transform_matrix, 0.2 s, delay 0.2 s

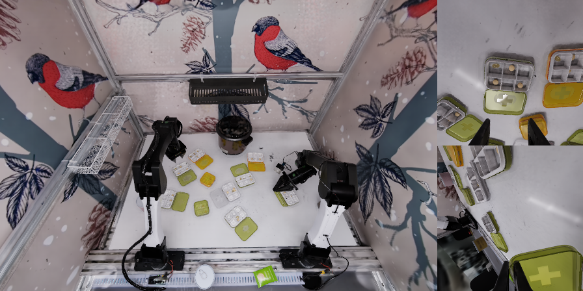R 283 -227 73, -24 77 -60, -3 -62 -78, 4. L 446 269 121, 4 -1 -100, 65 -76 3, 36. Camera -118 50 887, 65 0 -76, -1 -100 -1
right matrix: 0.970 -0.032 -0.239 0.283 0.169 -0.619 0.767 -0.227 -0.173 -0.785 -0.595 0.073; gripper: 0.004
left matrix: 0.761 0.647 0.038 0.446 0.648 -0.762 -0.011 0.269 0.022 0.033 -0.999 0.121; gripper: 0.036

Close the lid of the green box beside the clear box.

right matrix: 0.966 -0.052 -0.255 0.278 0.172 -0.606 0.776 -0.225 -0.195 -0.794 -0.576 0.075; gripper: 0.001
left matrix: 0.762 0.647 0.037 0.446 0.648 -0.762 -0.011 0.269 0.021 0.033 -0.999 0.120
